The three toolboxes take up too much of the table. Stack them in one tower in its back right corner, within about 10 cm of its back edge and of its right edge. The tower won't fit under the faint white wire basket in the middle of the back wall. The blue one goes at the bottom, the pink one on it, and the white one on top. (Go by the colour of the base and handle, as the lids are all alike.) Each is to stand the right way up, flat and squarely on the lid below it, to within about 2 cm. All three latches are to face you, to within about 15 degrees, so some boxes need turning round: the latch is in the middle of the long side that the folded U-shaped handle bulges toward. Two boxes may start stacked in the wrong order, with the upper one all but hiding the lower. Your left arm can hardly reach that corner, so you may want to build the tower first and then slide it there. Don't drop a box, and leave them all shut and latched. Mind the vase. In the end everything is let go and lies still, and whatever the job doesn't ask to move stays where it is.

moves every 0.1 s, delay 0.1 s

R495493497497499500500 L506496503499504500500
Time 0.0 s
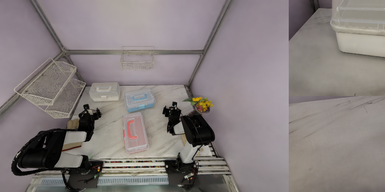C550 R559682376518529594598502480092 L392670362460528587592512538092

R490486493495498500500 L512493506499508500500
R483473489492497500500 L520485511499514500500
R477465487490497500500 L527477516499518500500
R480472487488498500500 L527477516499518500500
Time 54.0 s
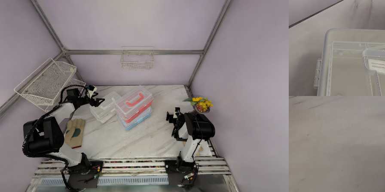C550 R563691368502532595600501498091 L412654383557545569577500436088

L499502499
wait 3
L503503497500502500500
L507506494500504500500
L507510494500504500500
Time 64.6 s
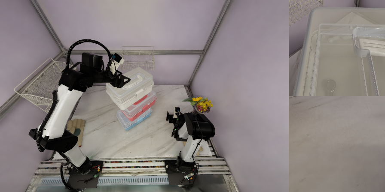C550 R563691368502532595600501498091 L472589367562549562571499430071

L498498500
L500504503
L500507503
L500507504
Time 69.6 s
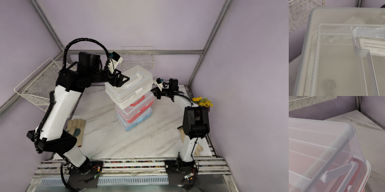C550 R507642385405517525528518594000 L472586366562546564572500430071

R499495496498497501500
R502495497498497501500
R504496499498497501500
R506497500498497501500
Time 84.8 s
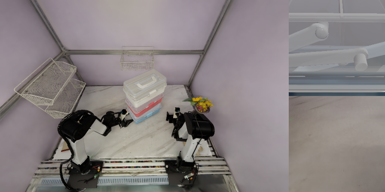C550 R562691368501532595600501499091 L473687356579533552555500416070

L535501525500503498500
L530502522499503498500
L534501523500503499500
L536502523499504499500
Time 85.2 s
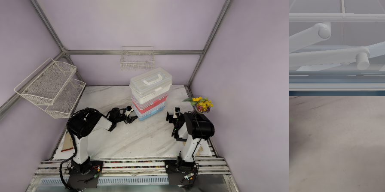C550 R562691368501532595600501499091 L482687363581531550552500415070

L532503520499504499500
L535503520499504499500
L537504520499504499500
L533505517499504499500
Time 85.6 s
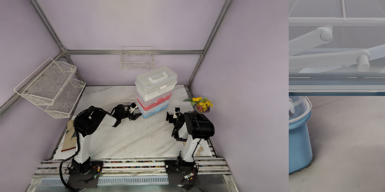C550 R562691368501532595600501499091 L491686370583530547549500413070

L537506518499505499500
L539506518498505499500
L534506515498505499500
L538505515499505499500
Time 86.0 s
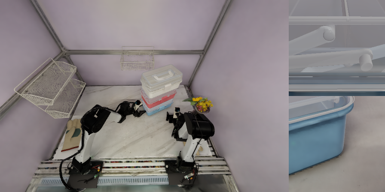C550 R562691368501532595600501499091 L501686377585528544546501411070

L540506515498506499500
L536507513498505499500
L539506513499506499500
L541508512498506499500
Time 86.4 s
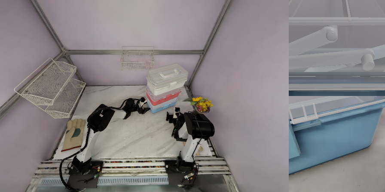C550 R562691368501532595600501499091 L510686383587527541543501410070

L536509510498506500500
L538509508498506500500
L537510506497506501500
L537510507497507500500
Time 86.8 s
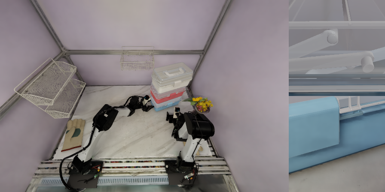C550 R562691368501532595600501499091 L519685389589525538539501408070

L529511501497506500500
L526511498497505501500
L523512496497505501500
L525512497497505501500
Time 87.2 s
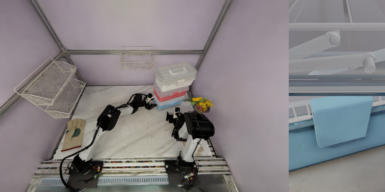C550 R562691368501532595600501499091 L526685393590525536537501407070

L524512495497505501500
L522512494497505501500
L520512493497505501500
L520513492498505501500
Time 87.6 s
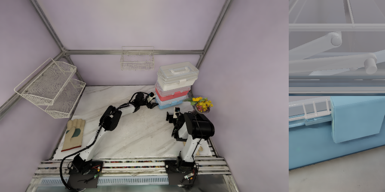C550 R562691368501532595600501499091 L529685395591525534535500406070

L520513492498505501500
L520513492498504501500
L518513491498504501500
L515513489498504501500
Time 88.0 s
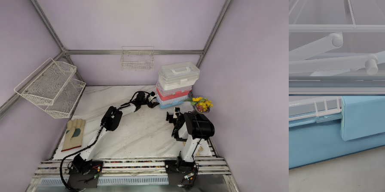C550 R562691368501532595600501499091 L532685396591525532534500406070

L514513488498503501500
L513513488498503501500
L513513488498503501500
L513513488498503501500
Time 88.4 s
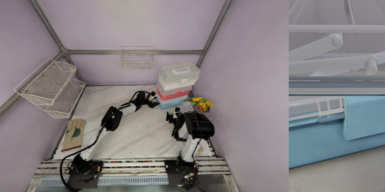C550 R562691368501532595600501499091 L532685396591525532533500406070

L512513489498503501500
L510512489498503501500
L506509491498502501500
L503505494
